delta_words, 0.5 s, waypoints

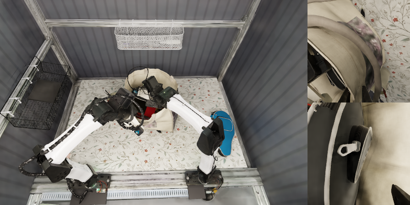R -2 726 567, -15 72 68, 19 -65 73, 90. L -94 685 405, 31 84 45, -72 51 -47, 14. Camera 970, 1 82 57, 100 -1 0

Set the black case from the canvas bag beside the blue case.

R right 15 up 7 near 1 tipaway 1 cw 3 tipleft 6 close 35 L right 0 tipaway 0 close 14
